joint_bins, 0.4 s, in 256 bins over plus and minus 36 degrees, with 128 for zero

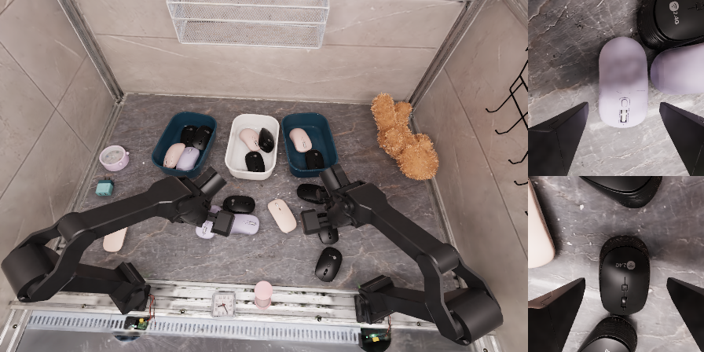R joints 26 73 44 -49 3 12, 215 -209 55, 20 5 -98, 24 -97 0, 77. L joints -42 79 48 -49 -5 -27, 199 145 55, 19 -6 -98, -25 -97 1, 68. Camera -111 -24 821, 52 1 -85, 4 -100 2

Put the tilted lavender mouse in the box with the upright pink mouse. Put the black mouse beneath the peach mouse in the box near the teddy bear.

128 133 115 146 128 128 227 128 134 116 146 128 128 203
